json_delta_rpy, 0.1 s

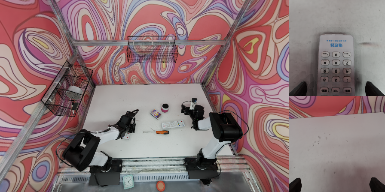R 415 -310 77, 93 1 -37, -2 -100 -7, 89. L 273 178 27, 57 -9 -82, -19 -98 -2, 76. Camera -141 57 891, 64 -1 -77, -2 -100 -1

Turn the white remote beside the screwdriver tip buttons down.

{"left": {"position": {"x": -0.2, "y": 0.0, "z": -2.1}}}
